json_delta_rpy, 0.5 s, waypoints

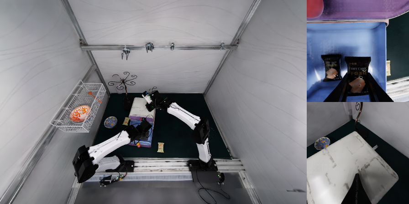R 403 107 240, 51 52 -68, 71 -70 0, 0. L 197 134 138, 39 -12 -91, -20 -98 4, 36. Camera -111 63 903, 64 -1 -77, -1 -100 0

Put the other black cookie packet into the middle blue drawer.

{"right": {"position": {"x": 0.3, "y": 0.1, "z": -8.8}, "rotation": {"roll": -0.9, "pitch": 0.7, "yaw": -0.2}}, "left": {"position": {"x": 5.3, "y": -6.4, "z": -39.6}, "rotation": {"roll": 3.0, "pitch": -0.1, "yaw": 3.5}, "grip": 0.36}}
